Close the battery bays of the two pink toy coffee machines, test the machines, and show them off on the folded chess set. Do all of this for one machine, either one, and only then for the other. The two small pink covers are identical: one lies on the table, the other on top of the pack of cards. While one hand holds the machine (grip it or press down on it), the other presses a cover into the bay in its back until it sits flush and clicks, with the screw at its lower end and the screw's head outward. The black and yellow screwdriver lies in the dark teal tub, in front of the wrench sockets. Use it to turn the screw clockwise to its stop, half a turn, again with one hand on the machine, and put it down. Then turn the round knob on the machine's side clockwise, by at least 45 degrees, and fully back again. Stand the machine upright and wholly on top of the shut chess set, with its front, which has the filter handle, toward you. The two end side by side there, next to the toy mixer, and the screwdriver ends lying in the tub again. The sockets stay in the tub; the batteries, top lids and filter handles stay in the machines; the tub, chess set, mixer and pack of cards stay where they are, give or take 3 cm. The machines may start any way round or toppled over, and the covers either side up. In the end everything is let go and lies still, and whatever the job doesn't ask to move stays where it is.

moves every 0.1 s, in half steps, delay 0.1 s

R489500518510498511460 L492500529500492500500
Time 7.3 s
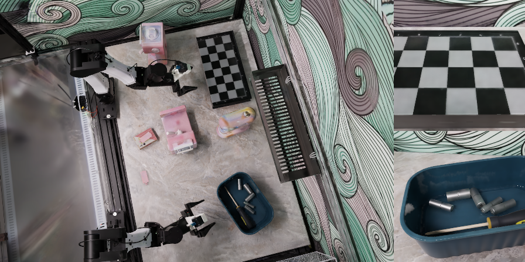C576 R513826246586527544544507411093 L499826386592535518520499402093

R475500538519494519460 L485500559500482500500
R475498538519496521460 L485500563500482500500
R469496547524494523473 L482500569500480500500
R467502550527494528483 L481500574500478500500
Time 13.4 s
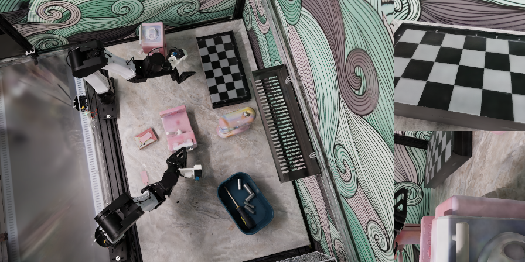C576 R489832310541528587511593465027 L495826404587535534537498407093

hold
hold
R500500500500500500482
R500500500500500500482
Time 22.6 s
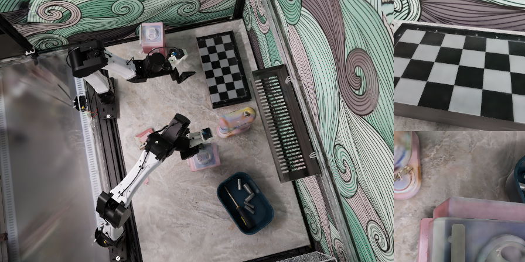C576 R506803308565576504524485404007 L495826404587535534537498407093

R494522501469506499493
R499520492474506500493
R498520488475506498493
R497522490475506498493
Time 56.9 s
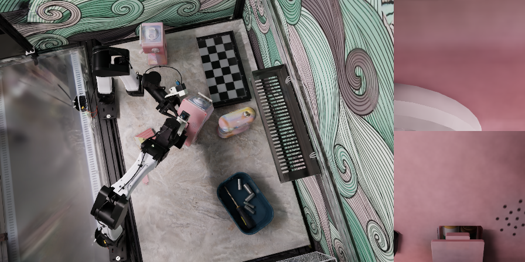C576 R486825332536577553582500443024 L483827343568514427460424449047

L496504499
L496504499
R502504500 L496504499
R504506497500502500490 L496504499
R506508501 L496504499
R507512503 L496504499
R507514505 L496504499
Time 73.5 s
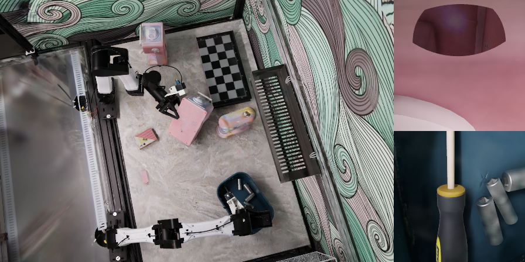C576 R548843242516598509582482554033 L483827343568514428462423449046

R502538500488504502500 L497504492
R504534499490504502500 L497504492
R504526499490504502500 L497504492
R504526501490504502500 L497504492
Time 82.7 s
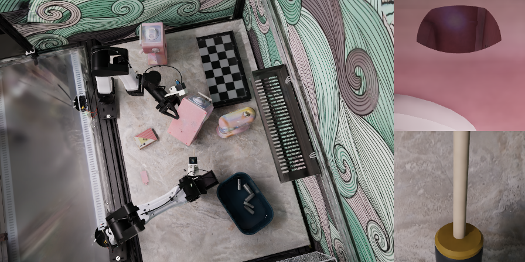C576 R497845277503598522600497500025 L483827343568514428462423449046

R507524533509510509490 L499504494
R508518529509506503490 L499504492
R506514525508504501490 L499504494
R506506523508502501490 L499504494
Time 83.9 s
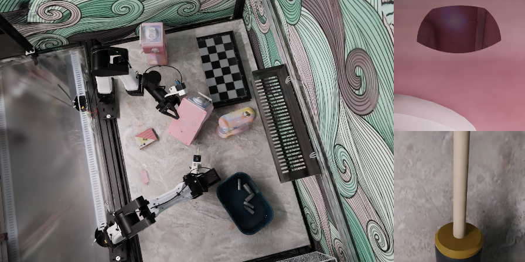C576 R499852280502597523600499495025 L483827343568514428462423449046

R492516511505498503490 L497504494
R492516511505498503490 L499504492
R492516511505498503490 L499504494
R492516511505498503490 L497504494
R492516511505498503490 L499504494
R492516511505498503490 L499504494
R492512511505498503490 L497504494
R492508511505498503490 L497504492
R492510511505498503490 L499504494
R492510511505498503490 L497504494
R492510511505498503516 L499504494
R492510511505498503516 L497504494
R492510511505498505514 L497504494
R493504509 L499504494
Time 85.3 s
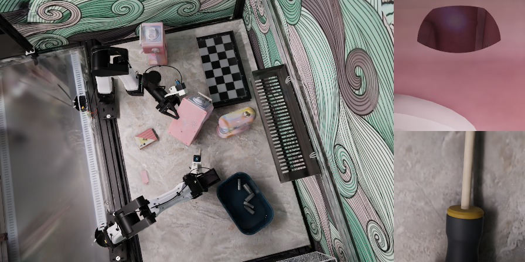C576 R499853280501597524600500495039 L483827343568514428462423449046

R497498507 L499504494
R499494506 L499504494
R501492504516500498500 L499504494
R503488506530500497500 L497504494
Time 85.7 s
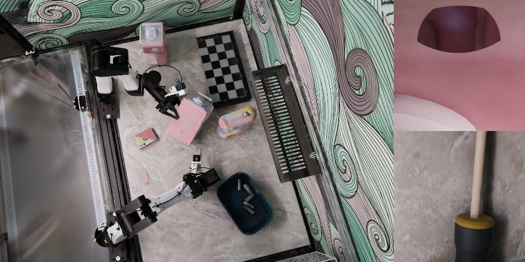C576 R498854281499596526600502495039 L483827343568514428462423449046

R503486504542500496500 L499504494
R509474505549500492500 L499504494
R509474507551500492500 L499504494
R511474508553498490500 L497504494
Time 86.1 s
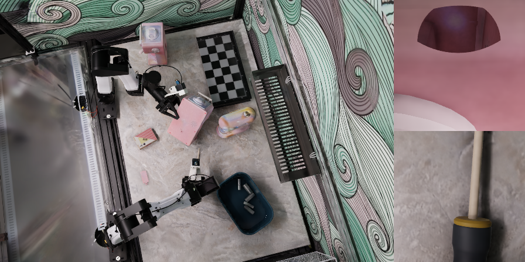C576 R497855281499589546600504494039 L483827343568514428462423449046

R512474510553498490500 L499504494
R510474513555498490500 L499504494
R510474513555498490500 L499504494
R510474513555498488500 L497504492
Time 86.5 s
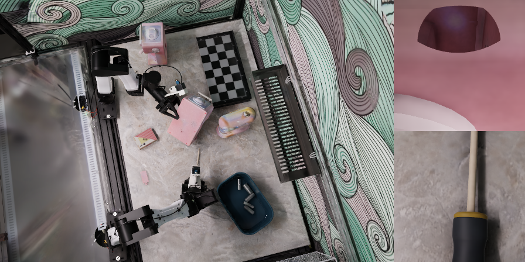C576 R497854282501575566600505494039 L483827343568514428462423449046

R510474513555498488500 L499504494
R514476512555498488500 L499504494
R514482512555498490500 L499504494
R514486510553498490500 L499504494
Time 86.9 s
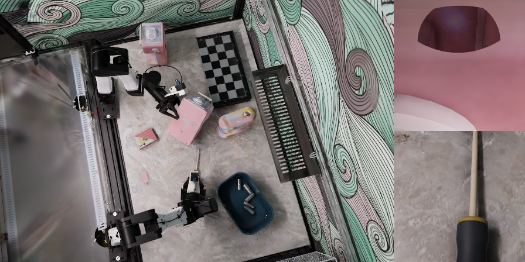C576 R496853283502557582600503495039 L483827343568514428462423449046

R513488508549500490500 L499504494
R513492506541500492500 L499504494
R510492502527500494500 L499504494
R510492500516502496500 L497504494
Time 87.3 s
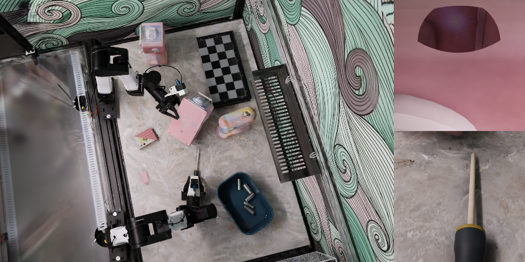C576 R497853284503537593600501496039 L483827343568514428462423449046

R508492497508502497500 L499504494
R508494497 L497504494
R505496495 L499504494
R505498495 L499504494
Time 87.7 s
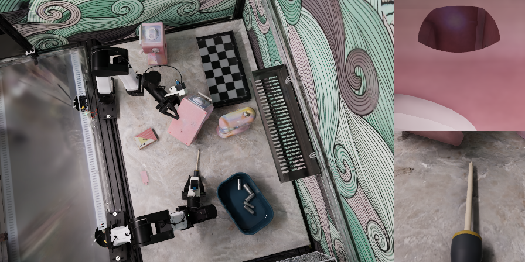C576 R498852284503535594600500496039 L483827343568514428462423449046

R503498493 L499504494
R501500496 L499504494
L497504494
L499504494
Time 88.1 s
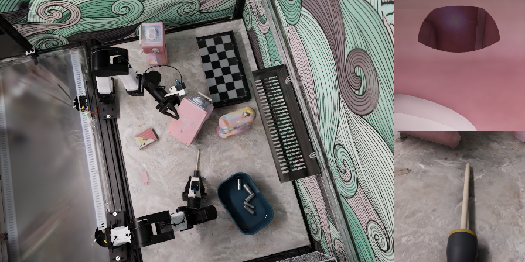C576 R498852284504534594600500495039 L483827343568514428462423449046

L499504492
R500504500 L499504494
R500508500 L497504494
R500506500 L499504494
L499504494
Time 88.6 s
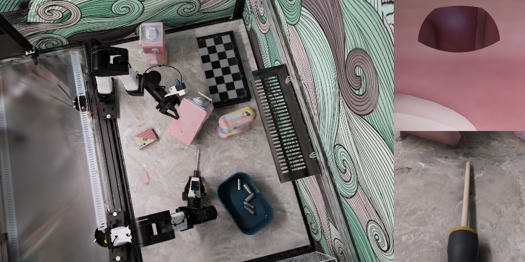C576 R498853284504534594600500496039 L483827343568514428462423449046

L497504494
L499504494
L499504494
L499504494
L499504494
L499504494
R500506500 L499504494
R500510500 L499504494
R500508500 L499504494
R500508500 L499504494
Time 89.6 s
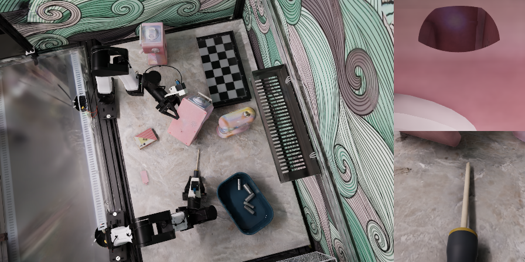C576 R498853284504533594600499496039 L483827343568514428462423449046

R500510498 L499504494
R500510498 L499504494
R500510498 L499504494
R500510498 L497504494
R500510498 L499504494
R500510498 L499504494
R500510498496502503460 L499504494
R500510498496502503460 L499504494
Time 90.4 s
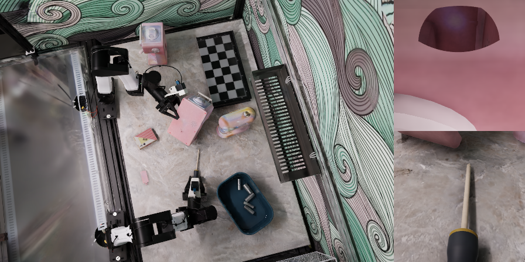C576 R498852284504533594600500496032 L483827343568514428462423449046

R500510498496502503476 L499504494
R500510498496502503476 L497504494
R500510498496502503476 L499504494
R500510498 L499504494
R502510498 L499504494
R500510498 L499504494
R500510498 L499504494
R500510498 L499504494
R502510498 L499504494
R500510498 L499504494
R500510498 L499504494
R500488498 L497504494
R500464498 L499504494
R499442496494504501490 L499504494
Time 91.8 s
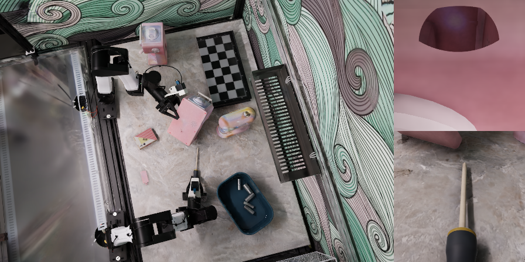C576 R498852284504533594600500496025 L483827343568514428462423449046

R499420494493504497490 L499504494
R491392481485508484490 L499504494
R479378467476510477490 L499504494
R469378454467514471490 L499504494
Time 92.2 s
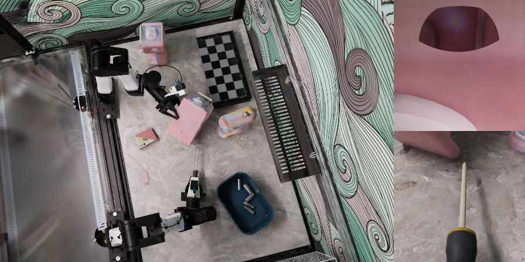C576 R497843282507538592600500493025 L483827343568514428462423449046

R466386447463516469490 L499504494
R458404452458516474490 L499504494
R453418459454516479490 L499504494
R450426479453516481490 L499504494
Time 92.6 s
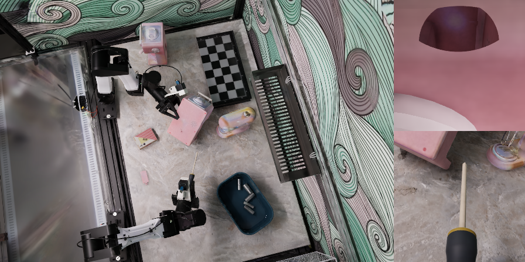C576 R493824276521551583597481486025 L483827343568514428462423449046

R450424502451512481490 L499504494
R454424529449512482490 L499504494
R458428543449514484490 L499504494
R463440546452516487490 L499504494
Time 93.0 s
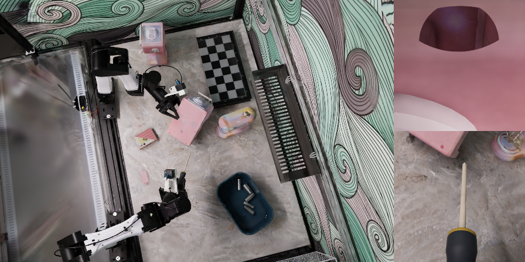C576 R482813281528569566595469493025 L483827343568514428462423449046

R468446541454520489490 L499504494
R482454527462520490490 L499504494
R484458529464520489490 L499504494
R481456533466518487490 L499504494
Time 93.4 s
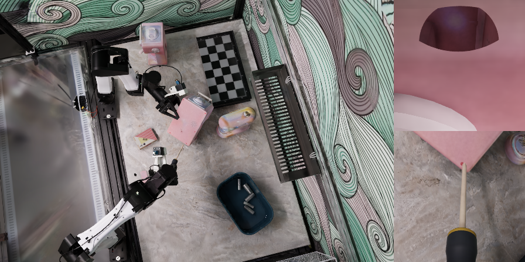C576 R476808291531582548594465499025 L483827343568514428462423449046

R480452540470514486490 L499504494
R480450542473510484490 L499504494
R485454533477508483490 L499504494
R488458528481506483490 L499504494
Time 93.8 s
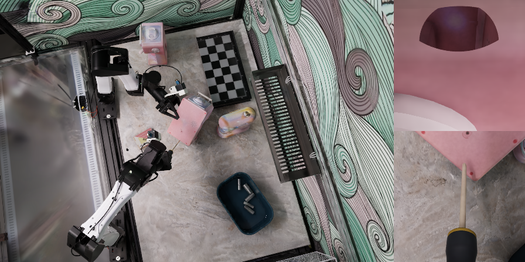C576 R472805301535588534592461506025 L483827343568514428462423449046

R489460524485506484490 L499504494
R495460517492506485490 L499504494
R500466514496504486490 L499504494
R504472512500504488490 L499504494
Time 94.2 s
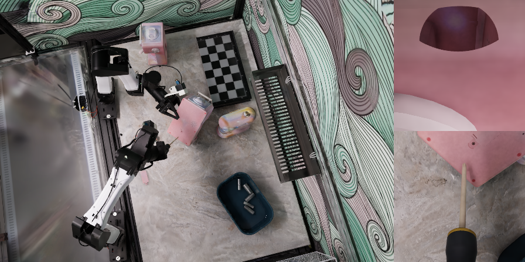C576 R469804305538589526590459510025 L483827343568514428462423449046

R506474513502502490490 L499504494
R507474517504502489490 L499504494
R507472519506500489490 L499504494
R505472521506500489490 L499504494
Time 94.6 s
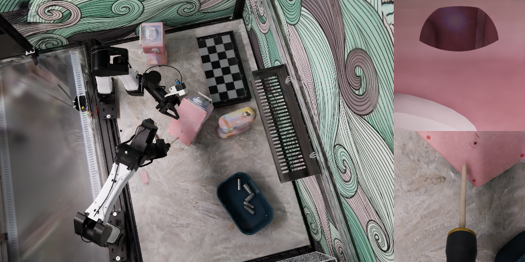C576 R470806307539589522590458512025 L483827343568514428462423449046

R505470519508500489490 L499504494
R507466517511500490490 L499504494
R506464513511502490490 L499504494
R506462513513502490490 L499504494
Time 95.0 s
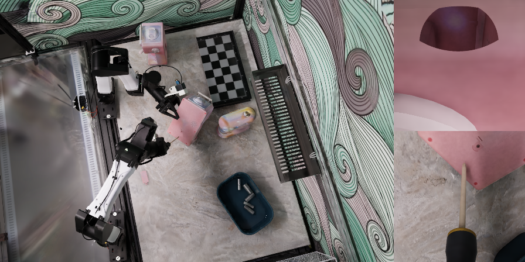C576 R470807308540589521589457514025 L483827343568514428462423449046

R506462513513502490490 L499504494
R506462513513502490490 L499504494
R506464511511502492490 L499504494
R505470507509502495490 L499504494
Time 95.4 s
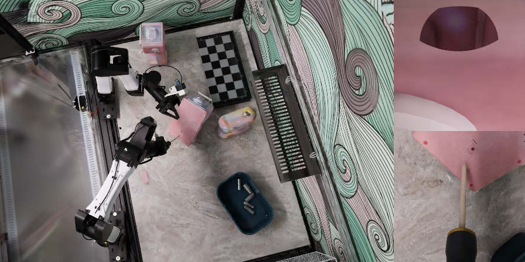C576 R470805309541588522589455513024 L483827343568514428462423449046

R502480502506500497490 L499504494
R500488498 L499504494
R497490496 L499504494
R498494498 L499504494
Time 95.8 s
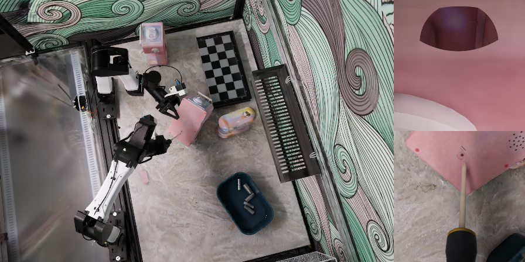C576 R471803310543587524588453511024 L483827343568514428462423449046

R500498498 L499504494
L499504494
L499504494
L499504494
R501506504 L499504494
R501510508 L499504494
R502512512496500503490 L499504494
R504516516 L499504494
R505522517495500505490 L499504494
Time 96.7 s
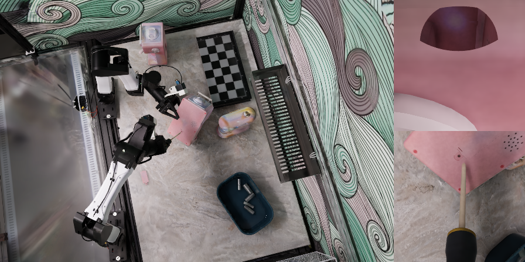C576 R471801310544586526587452510024 L483827343568514428462423449046

R502532516491500505490 L499504494
R500532512491500505490 L499504494
R499526508491500505490 L499504494
R497522505493500505490 L499504494
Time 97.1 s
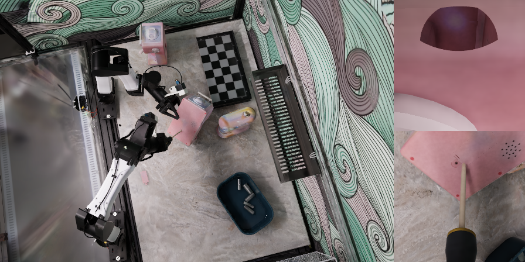C576 R472802312543587525588453511024 L483827343568514428462423449046

R498520502495500505490 L499504494
R496522501493500505490 L499504494
R496522501493500505490 L499504494
R496520501495500505490 L499504494
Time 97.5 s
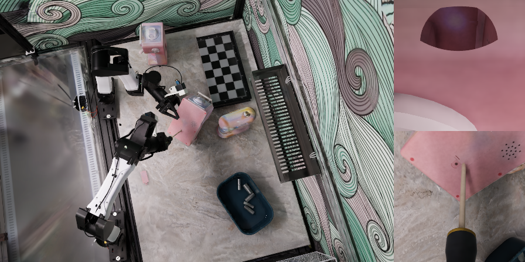C576 R472803312543587524588453511024 L483827343568514428462423449046

R496514501 L499504494
R498506500 L499504494
R498502500 L499504494
L499504494
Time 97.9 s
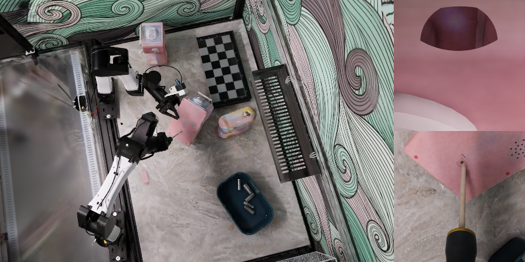C576 R472805312542588523588455512024 L483827343568514428462423449046

R498504500 L499504494
R500504500 L499504494
R500506500 L499504494
R500506500 L499504494
R500506500 L499504494
R500506500 L499504494
R500506500 L499504494
R500506500 L499504494
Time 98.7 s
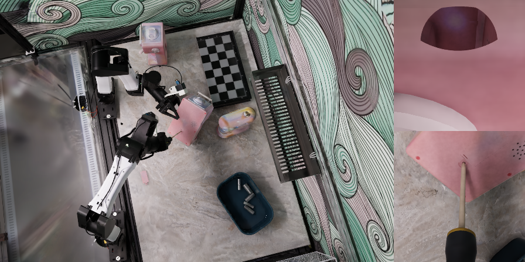C576 R471805312541588523589455512024 L483827343568514428462423449046

L499504494
L499504494
L499504494
L499504494
